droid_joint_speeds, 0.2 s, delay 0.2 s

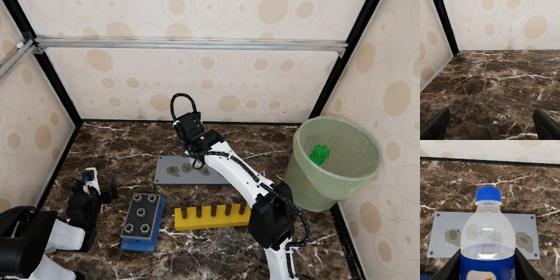R joints 39 118 113 -51 24 28, 451 -33 203, 66 1 -75, 4 -100 3, 56. L joints -1 93 12 69 -9 3, 365 324 100, 97 13 -20, 12 -99 -7, 95. Camera -99 -63 881, 65 -2 -76, 1 -100 3

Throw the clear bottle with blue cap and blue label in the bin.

[-0.18, -0.27, -0.04, -0.05, 0.05, -0.07, 0.44, 0.00, 0.00, 0.00, 0.00, 0.00, 0.00, 0.00]
